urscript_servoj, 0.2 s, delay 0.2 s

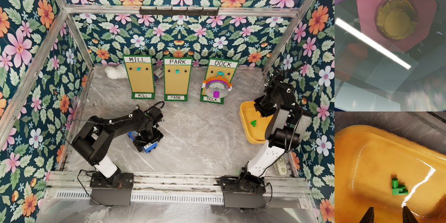R joints -18 106 81 -58 2 45, 348 -429 94, 9 -8 -99, -89 -45 -4, 35. L joints -38 90 48 -50 9 -75, 173 138 38, -13 -10 -99, 61 -79 0, 91. Camera -187 37 990, 51 2 -86, 3 -100 0
servoj([-0.3218, 1.8485, 1.4054, -1.0115, 0.0406, 0.7768]) # right
rq_move(159) # right
servoj([-0.6713, 1.5784, 0.8449, -0.8645, 0.1633, -1.3144]) # left
rq_move(2) # left

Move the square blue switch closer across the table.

servoj([-0.3408, 1.8962, 1.4285, -1.0731, 0.0236, 0.7877]) # right
rq_move(160) # right
rq_move(1) # left
